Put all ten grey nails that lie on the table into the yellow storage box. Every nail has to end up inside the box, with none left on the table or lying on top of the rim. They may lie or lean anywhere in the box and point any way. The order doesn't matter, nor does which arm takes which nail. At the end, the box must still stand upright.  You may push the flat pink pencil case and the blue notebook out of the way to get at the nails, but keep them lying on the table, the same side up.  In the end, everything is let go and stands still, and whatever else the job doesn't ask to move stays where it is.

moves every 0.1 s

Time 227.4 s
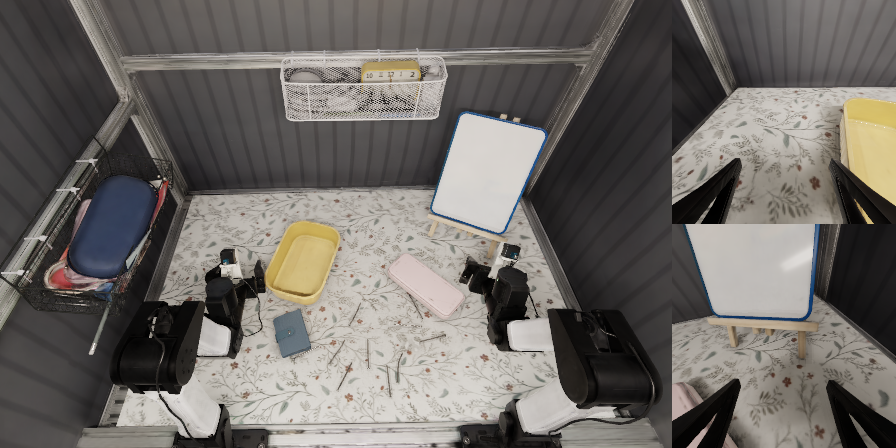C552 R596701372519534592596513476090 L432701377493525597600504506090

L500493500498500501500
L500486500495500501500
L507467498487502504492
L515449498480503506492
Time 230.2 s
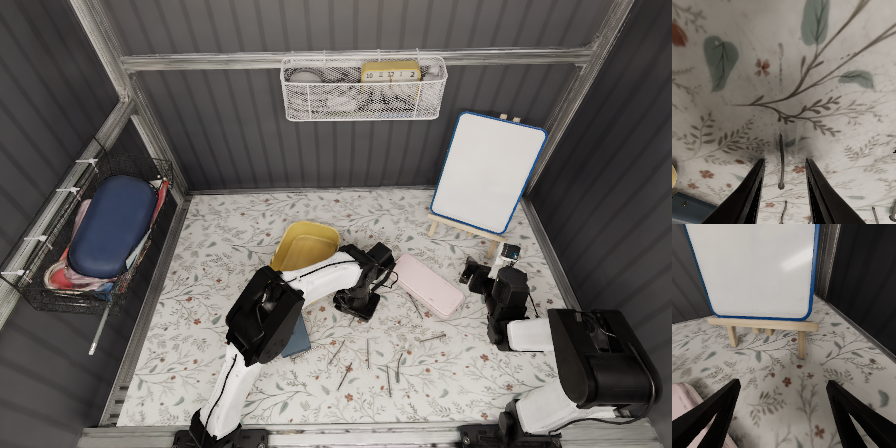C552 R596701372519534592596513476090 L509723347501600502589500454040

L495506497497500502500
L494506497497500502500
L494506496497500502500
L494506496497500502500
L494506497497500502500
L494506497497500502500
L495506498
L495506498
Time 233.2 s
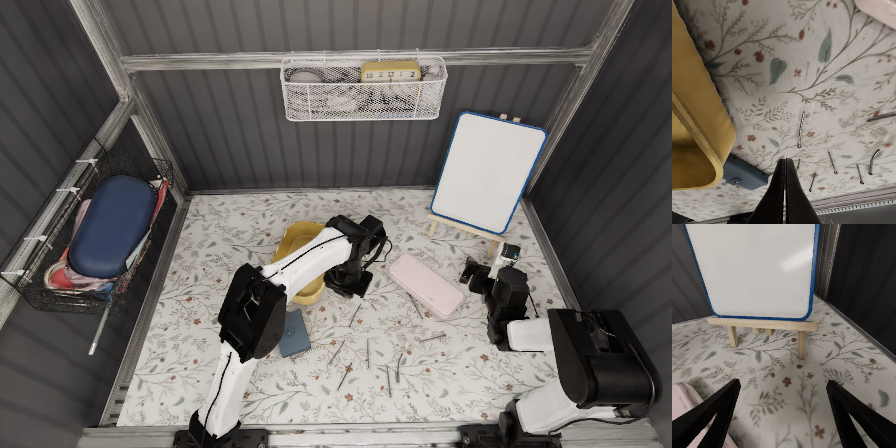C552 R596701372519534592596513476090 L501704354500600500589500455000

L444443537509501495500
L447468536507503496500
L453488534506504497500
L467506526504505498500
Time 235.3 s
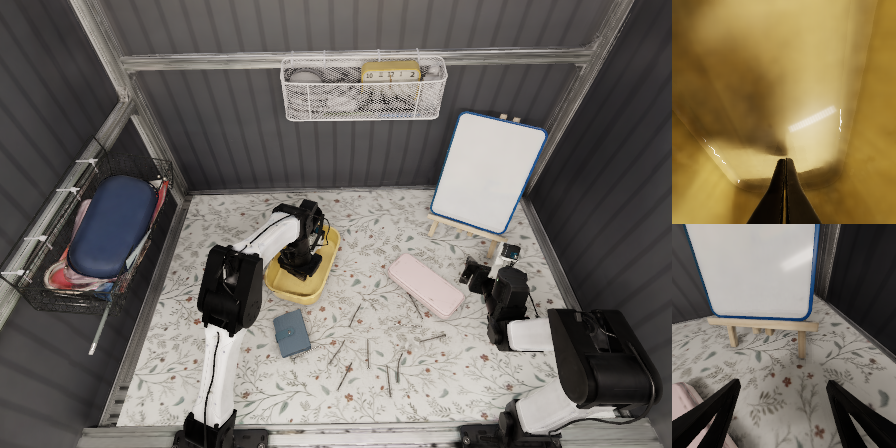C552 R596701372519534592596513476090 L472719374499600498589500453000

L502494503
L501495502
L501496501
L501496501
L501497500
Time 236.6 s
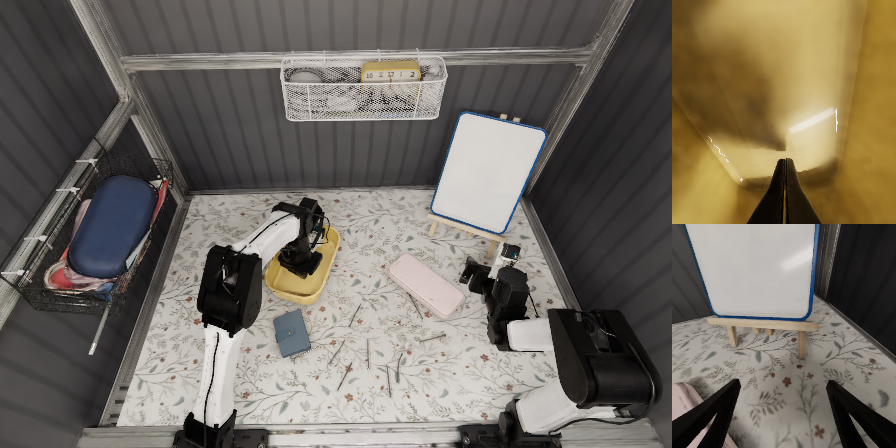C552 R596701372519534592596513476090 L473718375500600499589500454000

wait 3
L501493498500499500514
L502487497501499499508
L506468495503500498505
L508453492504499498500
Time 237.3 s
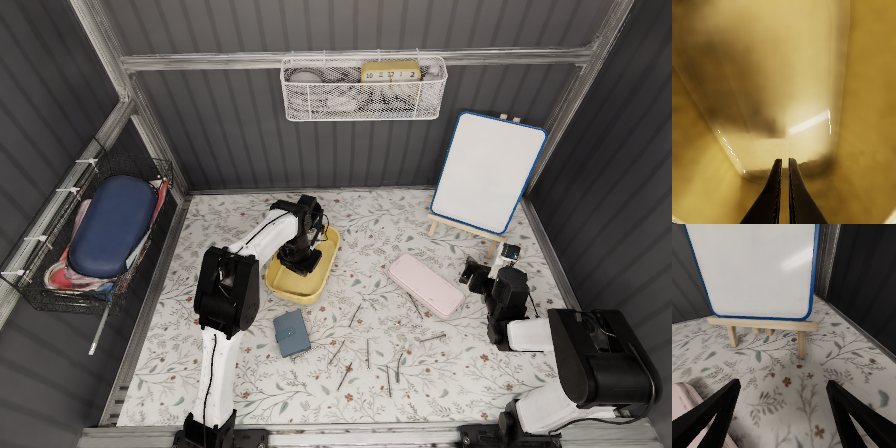C552 R596701372519534592596513476090 L473713375501600502589500454006

L516441486505499498500
L523437481505499497500
L536453468501500499508
L545471458497499501508
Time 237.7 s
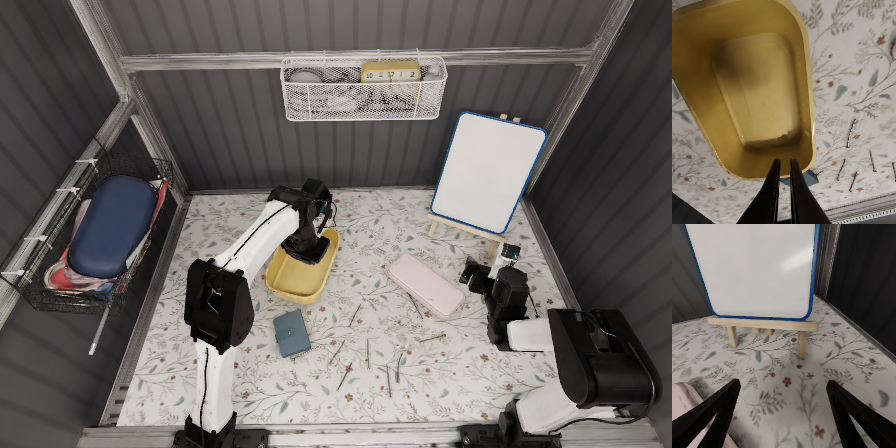C552 R596701372519534592596513476090 L480695372505599511588500453009

L552500450493498503511
L555519447490497505507
L550533451491496505510
L544543455490495506506
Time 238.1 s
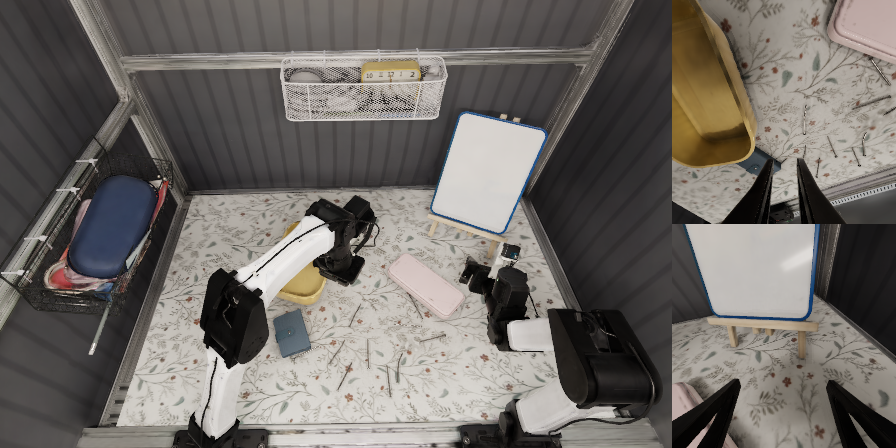C552 R596701372519534592596513476090 L501693353505600505586499449024

L528558469491494506505
L517567484494494505500
L506567495496495504500
L503560502497496503500
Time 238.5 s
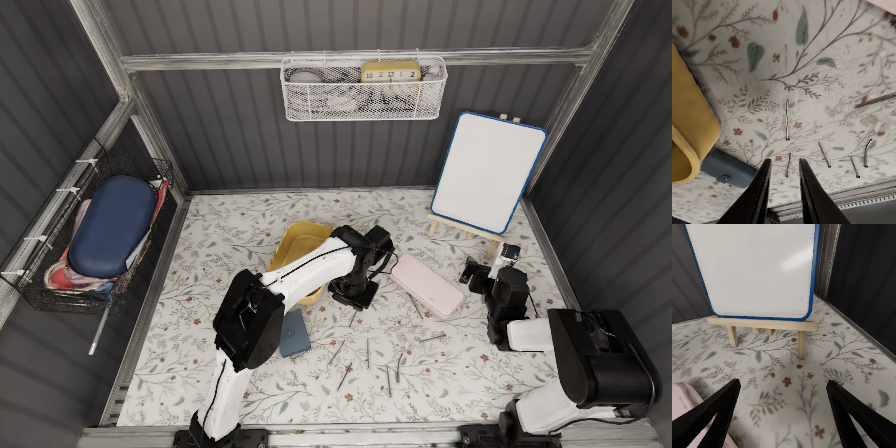C552 R596701372519534592596513476090 L506707346500600500587500451027

L504549504499497501500
L503544504
L501540502
L500538501498499502500
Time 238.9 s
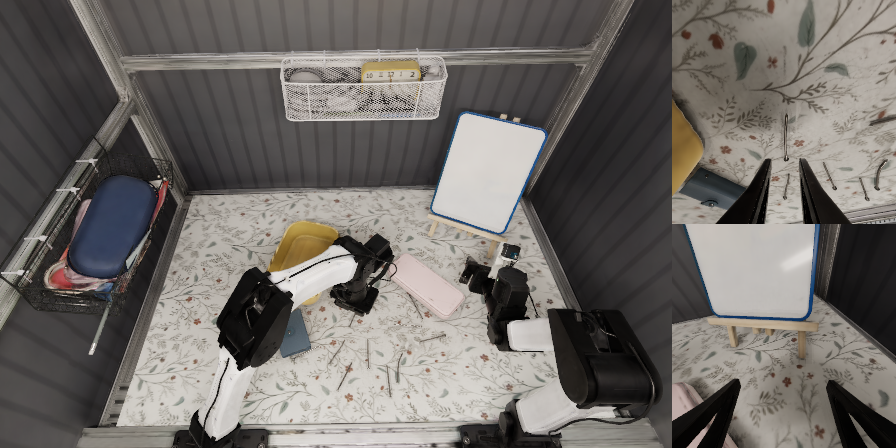C552 R596701372519534592596513476090 L507714347502600502588499452027

L498534500497499503500
L497532499497499503500
L496527498497499503500
L495525497496499504500
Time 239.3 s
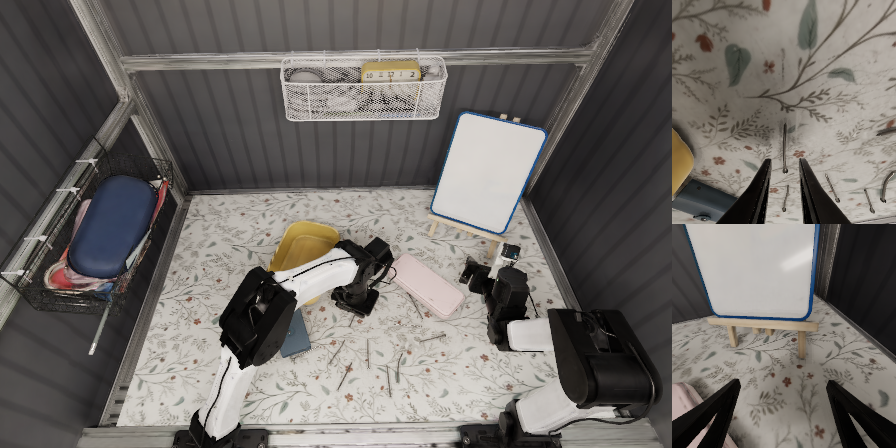C552 R596701372519534592596513476090 L508718347503600503588499452027

L495523496496499504500
L495522496496499504500
L495522496496499504500
L495522496496499504500
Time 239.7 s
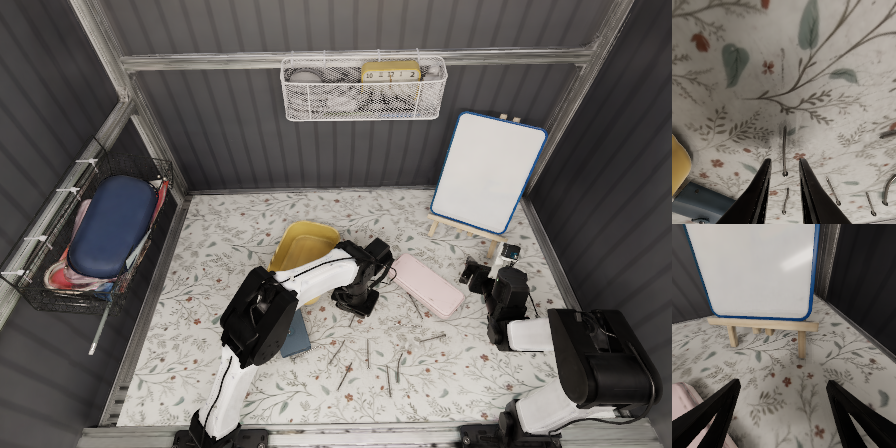C552 R596701372519534592596513476090 L508720347502600502588499452027

L495519496496499504500
L495512497497499503500
L497504499
L497503499
L497503499
L497503499
L497503499
L497503499
L498503499
L498503499
L498503499
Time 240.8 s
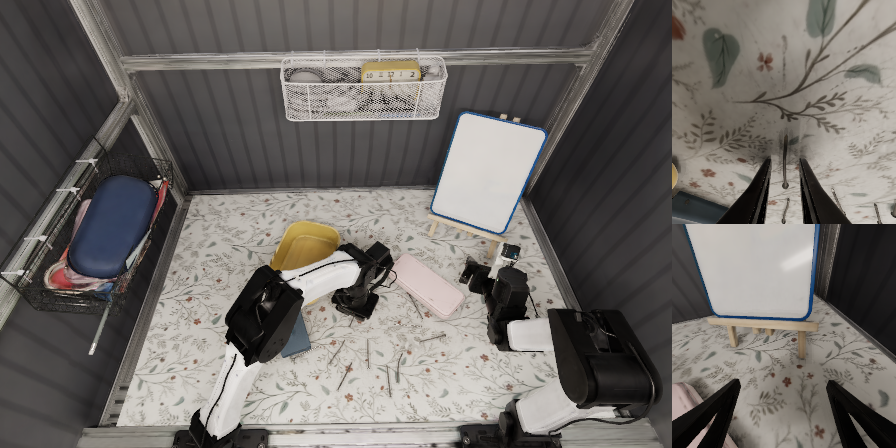C552 R596701372519534592596513476090 L508723347501600500588500453027

L498503499
L498503499
L498503498
L499503498
L499503498500500501472
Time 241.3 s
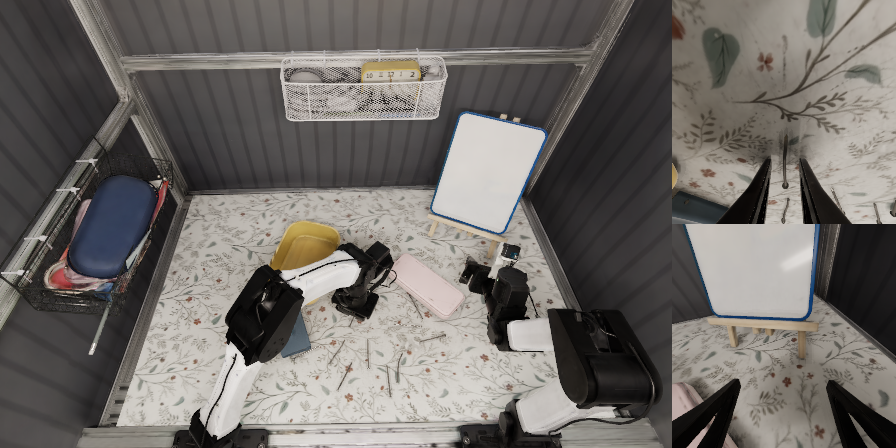C552 R596701372519534592596513476090 L507723347500600500588500453019

L498503498500500501472
L499503498500500500489
L500503498
L500503498
L500503498
L500496498
L500490498
L500472498
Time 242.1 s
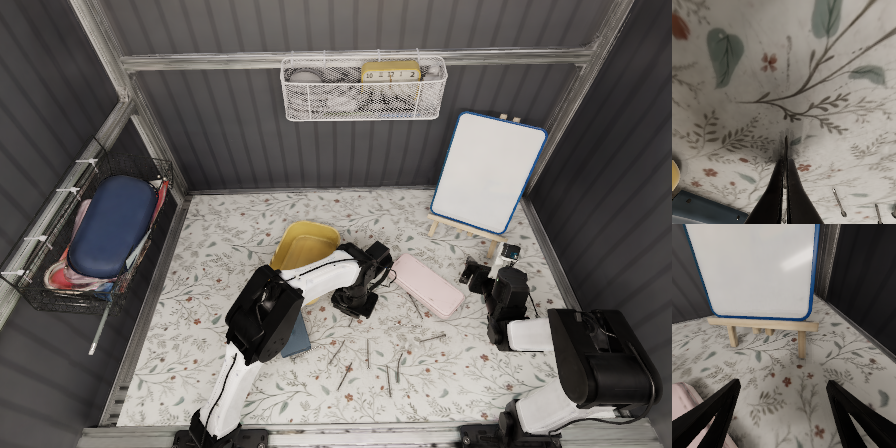C552 R596701372519534592596513476090 L507723347500600500589500454002

L499454498
L501445500
L505441504503500497498
L504453502503500497498
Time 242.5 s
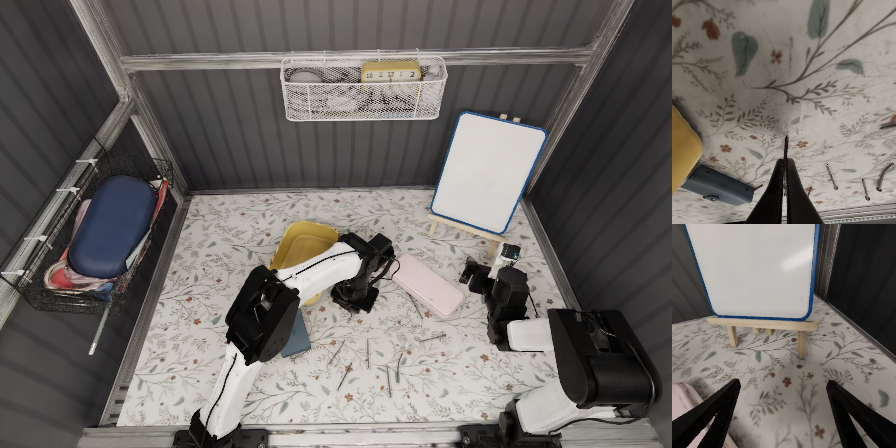C552 R596701372519534592596513476090 L506715347497600497589501454002

L502464500503501497498
L503470501503501497498
L505472503505501495498
L507472505505501495498
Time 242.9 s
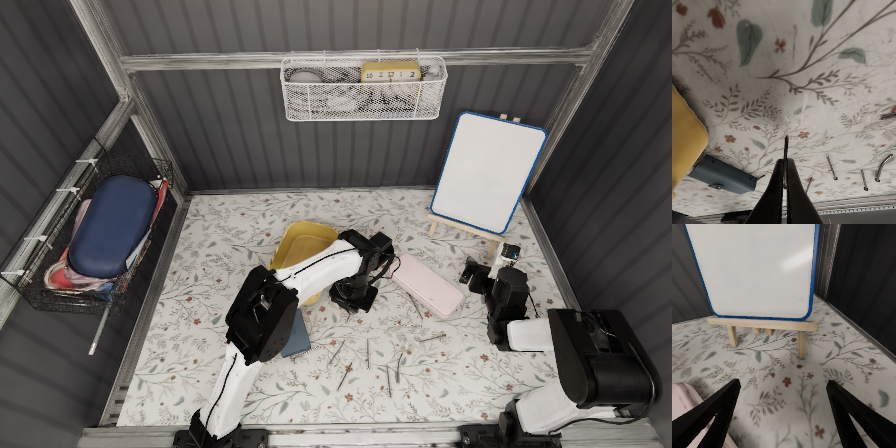C552 R596701372519534592596513476090 L505713345495600495589502454002

L508473506506501494498
L507474506506501494498
L506478504505501495498
L504484503504501497498
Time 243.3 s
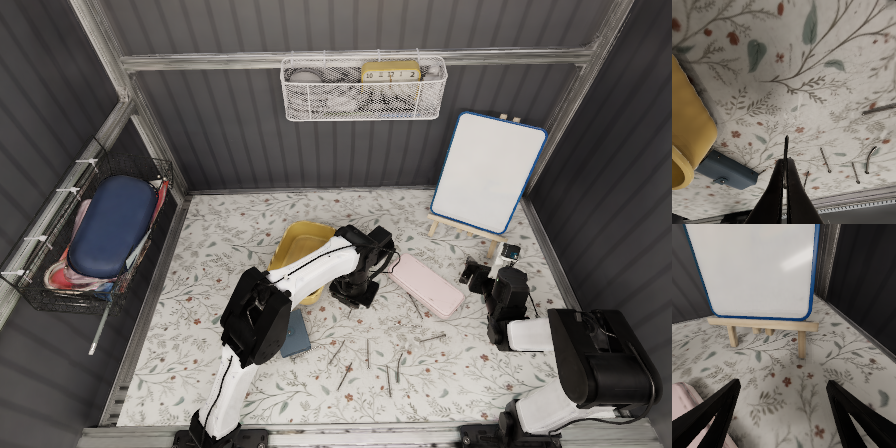C552 R596701372519534592596513476090 L506708347498600498589501454002

L503493502
hold
L499504499
L499503499
L499503499
L499503499
L500503499
L500503499
L499503499
L499503499
L499503499
L497498501
L494492504
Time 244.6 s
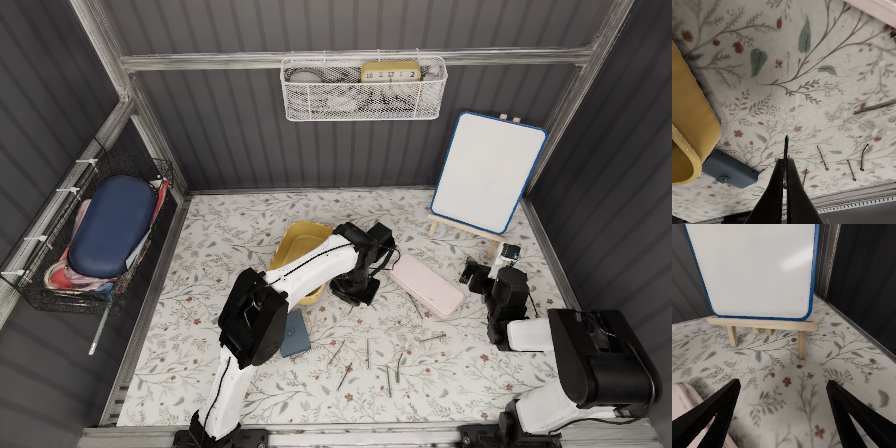C552 R596701372519534592596513476090 L507706347500600500589500453002

L480480515502500499498
L468469526504499497498
L454462539506499496498
L447455545508499495498
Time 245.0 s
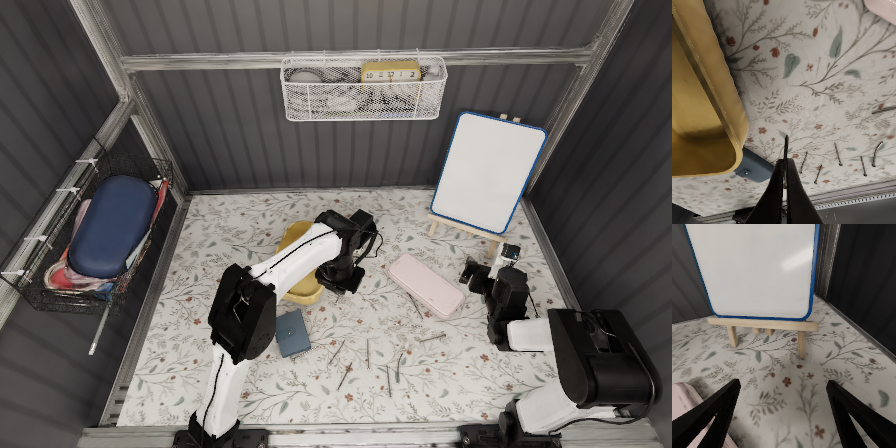C552 R596701372519534592596513476090 L496701355500600500590500456002

L450469543508502495498
L453488538505503497498
L464513530501504499498
L473529525500504501498
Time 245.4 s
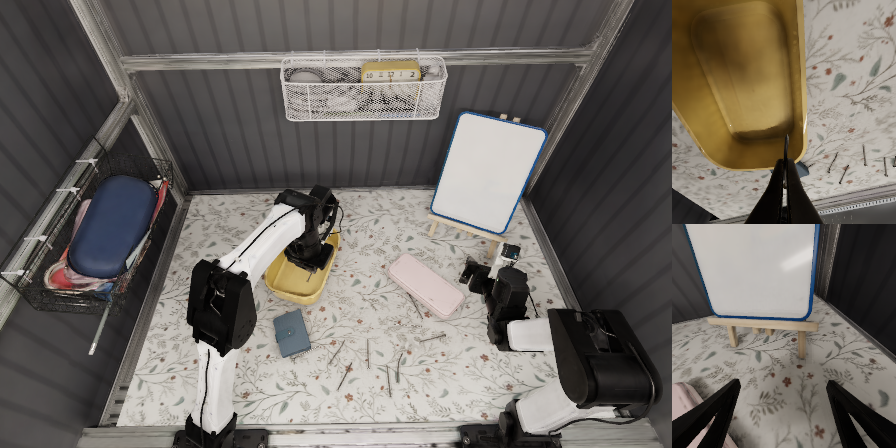C552 R596701372519534592596513476090 L480696367502600505590500457002

L482542520497504501498
L485553518496503502498
L487552518496502502498
L487546517497502501498
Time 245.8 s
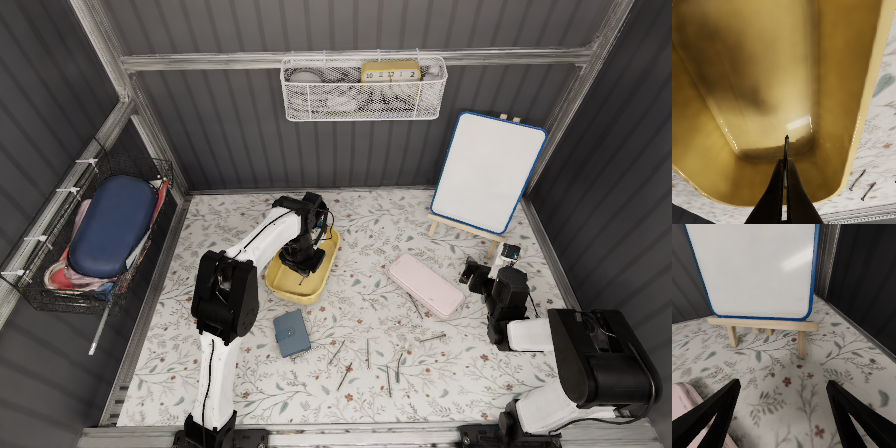C552 R596701372519534592596513476090 L475710371500600500589500455002

L491533515
L494525511
L497517507
L499512505
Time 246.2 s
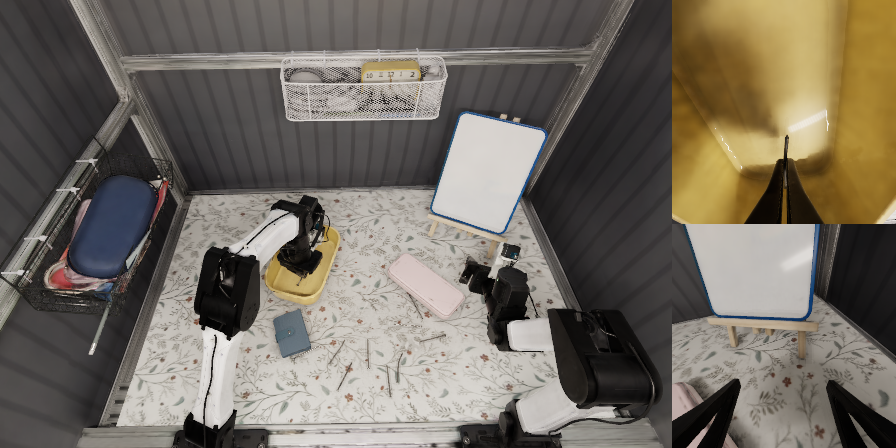C552 R596701372519534592596513476090 L473715374500600500589500453002

L499511504
L499511503
L499511502
L498511502
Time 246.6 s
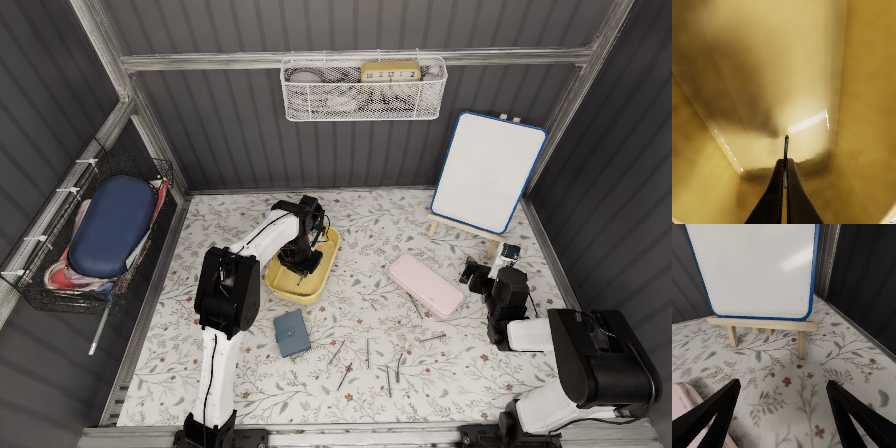C552 R596701372519534592596513476090 L473715374500600500588500453002

L498510502
L499506501
L500502501
hold
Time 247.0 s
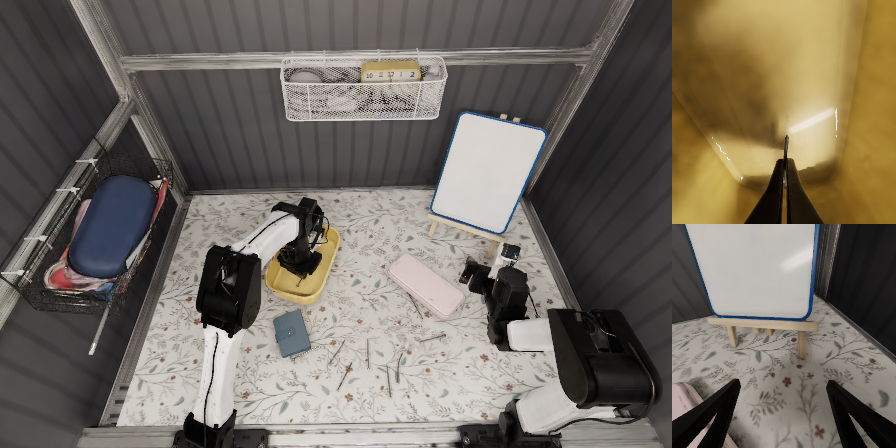C552 R596701372519534592596513476090 L473718375500600499589500454002

hold
hold
hold
L501498499499500500527
L501498499499500500527
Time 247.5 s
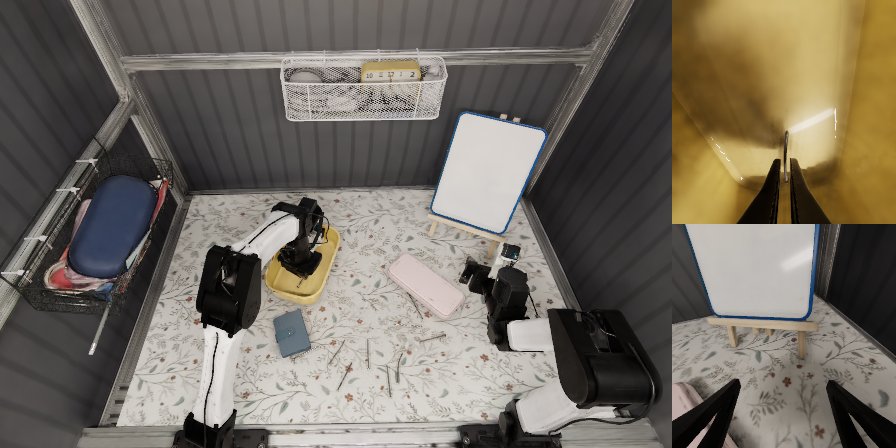C552 R596701372519534592596513476090 L473718375500600499589500454018

L501491498500500500519
L502485497
L504467493503500499500
L506449491506500498500
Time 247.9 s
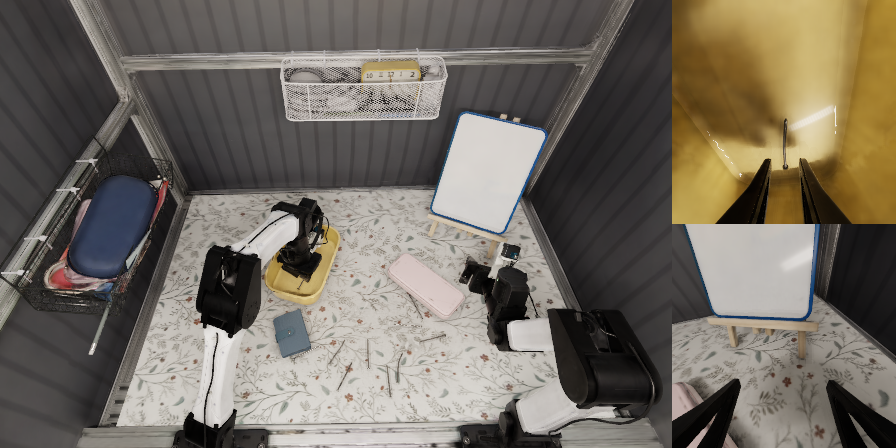C552 R596701372519534592596513476090 L472717373500600497589499454027

L509431486509500497500
L513418480511500496500
L521428463509501497500
L526444448505502498500
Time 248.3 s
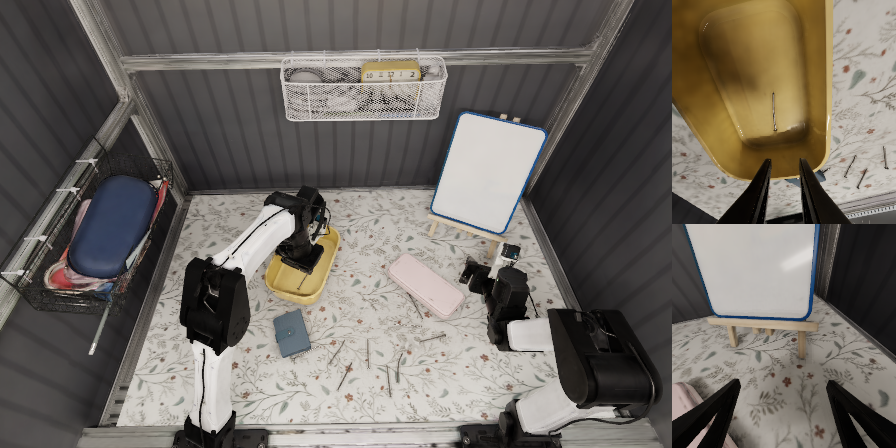C552 R596701372519534592596513476090 L477697367504600506588500452027

L528473433501502501500
L528496425497502503500
L527509426496501503500
L529511432498500502500
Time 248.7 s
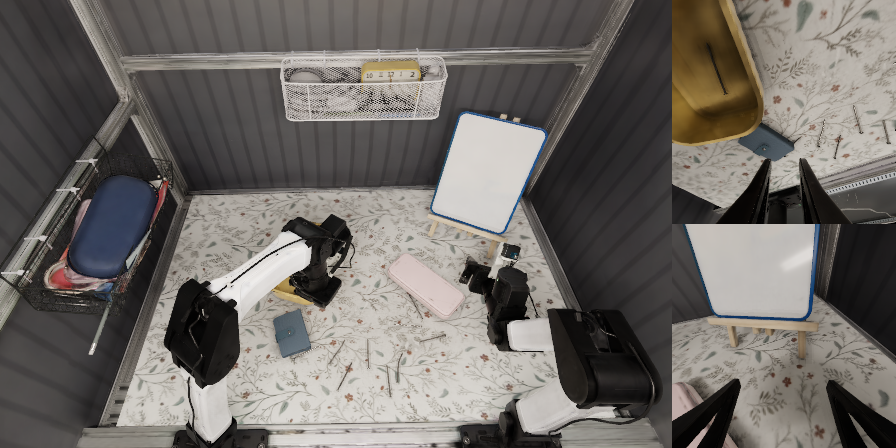C552 R596701372519534592596513476090 L486698341500600498584499445027

L529513440501498500500
L529516446502498499500
L521525464503497498500
L515534482504496497500
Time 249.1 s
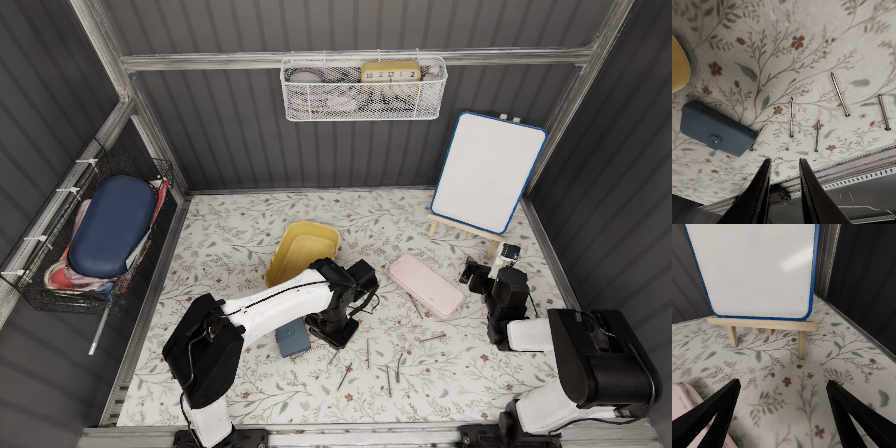C552 R596701372519534592596513476090 L493707322496600495581501442027

L509534497505495496500
L508531505505496496500
L509526508505497496500
L508524508504498497500
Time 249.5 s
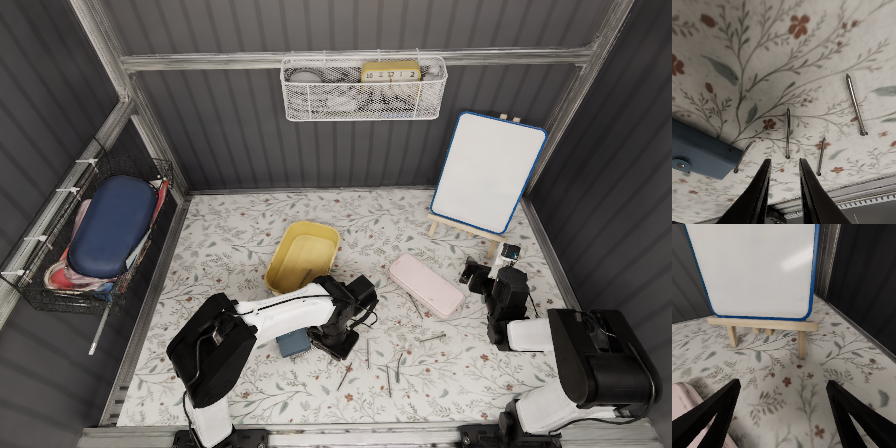C552 R596701372519534592596513476090 L493716321497600496583500444027

L506520506504498498500
L505517505503499498500
L504513504503499499500
L503510503
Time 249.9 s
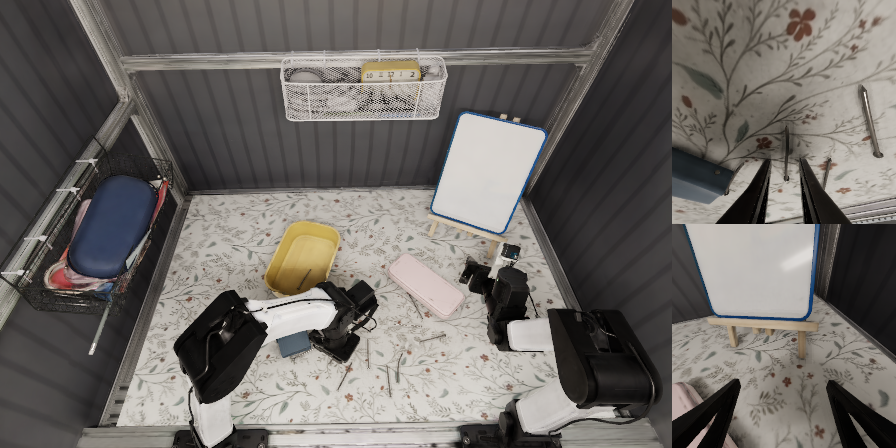C552 R596701372519534592596513476090 L494722322499600498583500444027

L502506502
L501503502
L500503501
L499503500
L499503500
L499503501
L499503501
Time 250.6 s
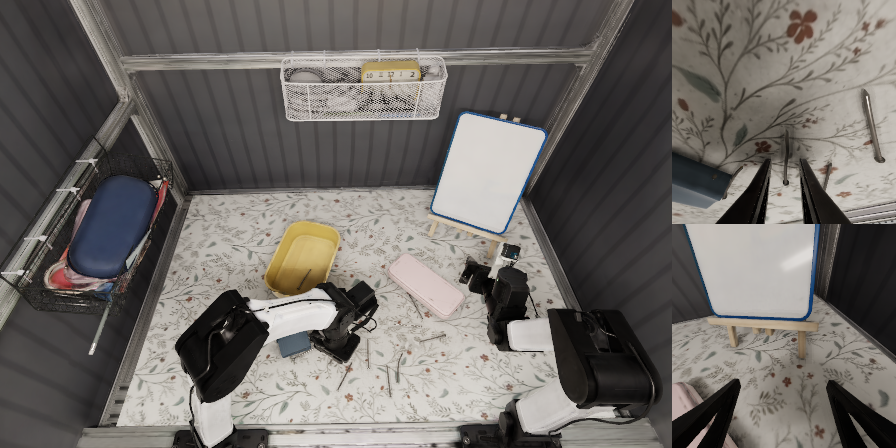C552 R596701372519534592596513476090 L495723322499600498583500445027

L499503500
L499502500
L499503500
L499503500
L499502500
L499502500
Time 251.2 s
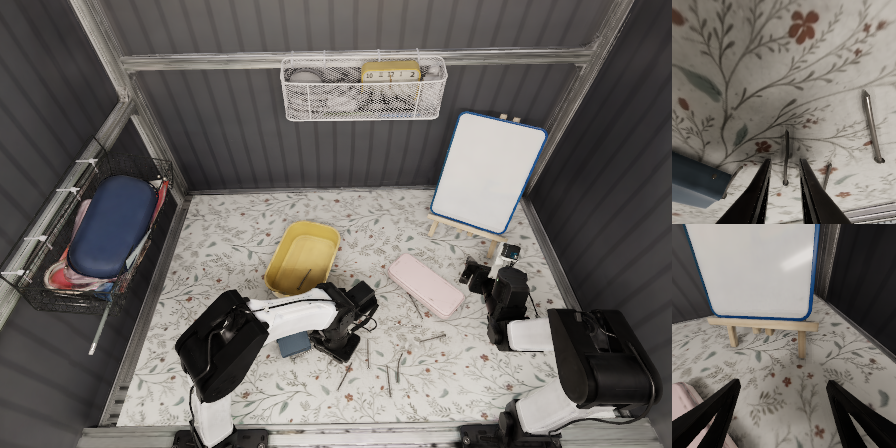C552 R596701372519534592596513476090 L495723322499600498584500445027

L499503500501500500472
L499502500501500500472
L499502500500500500489
L498503499
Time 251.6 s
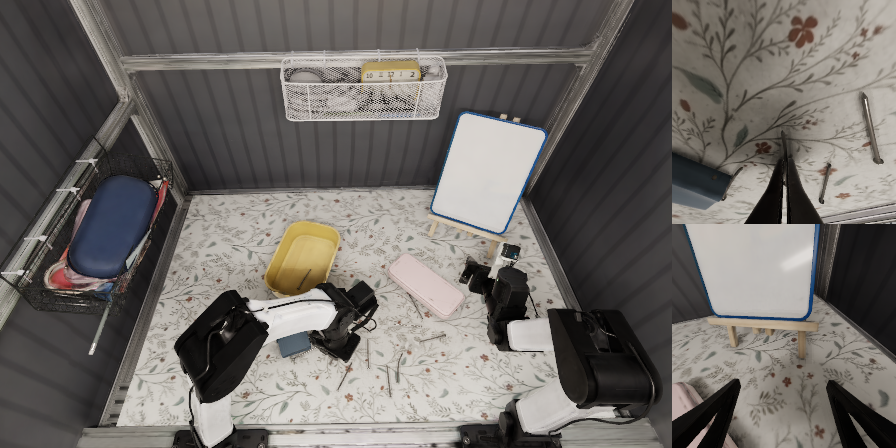C552 R596701372519534592596513476090 L495723322500600499584499445002

L498503499
L499503499
L499496499
L499489499
L498471500
L499454501500499500498
L497435510501497500498
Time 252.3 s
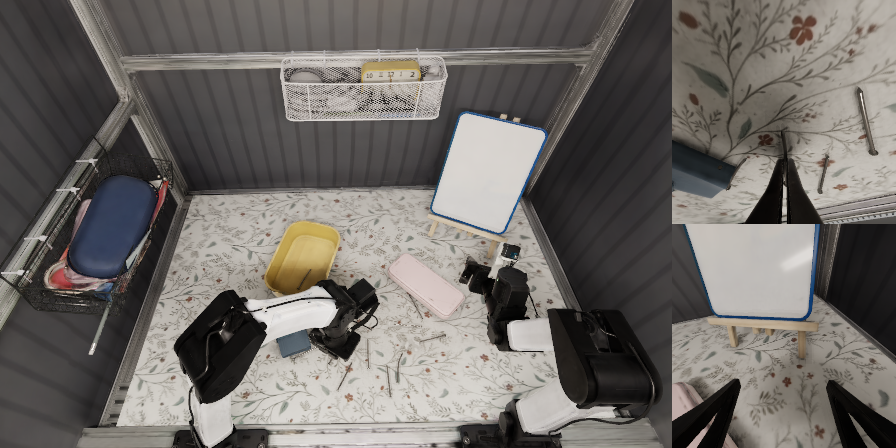C552 R596701372519534592596513476090 L494721322498600497584500445002

L494422518502495499498
L484427533501493499498
L471437545499490501498
L462455555498490503498
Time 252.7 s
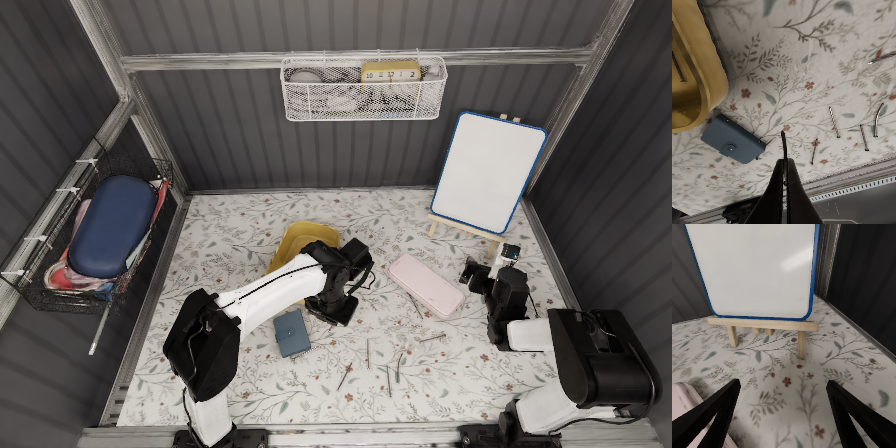C552 R596701372519534592596513476090 L495700334503600502588498453002

L460470559496491504498
L463492556495493504498
L466503553495495503498
L472515544497497502498
